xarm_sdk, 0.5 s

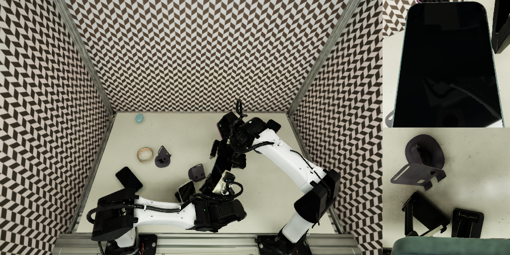R 270 -64 215, 6 27 -96, -28 -92 -28, 93. L 200 -41 185, 91 -20 -36, -31 -91 -29, 71. Camera -112 63 905, 63 0 -78, 0 -100 0
right.set_servo_cartesian([270.1, -63.6, 214.8, -163.7, 1.4, -16.7])
right.set_gripper_position(845)
left.set_servo_cartesian([199.6, -41.5, 185.0, -141.5, -62.6, -54.0])
left.set_gripper_position(645)

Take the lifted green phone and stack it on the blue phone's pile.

right.set_servo_cartesian([265.4, -83.1, 251.5, -164.0, 1.4, -16.9])
right.set_gripper_position(850)
left.set_servo_cartesian([201.1, -39.9, 189.8, -140.5, -63.9, -54.0])
left.set_gripper_position(511)
